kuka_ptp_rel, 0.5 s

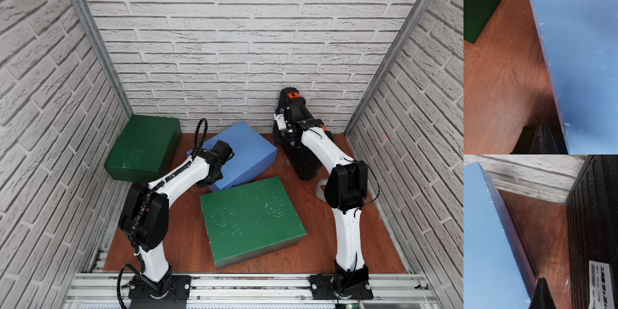R joints 16 130 122 -44 0 -1, 571 -148 159, 58 16 -80, 28 -96 1, 0. L joints -29 102 82 -57 -22 -54, 361 173 132, 36 22 -90, 46 -89 -4, 0. Camera -121 73 883, 63 -1 -78, 0 -100 1

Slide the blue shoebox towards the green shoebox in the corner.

R: PTP_REL {A1 -0.65, A2 6.02, A3 9.05, A4 -4.79, A5 -1.21, A6 -1.39}
L: PTP_REL {A1 -2.70, A2 0.21, A3 -1.28, A4 0.04, A5 -0.67, A6 -3.62}
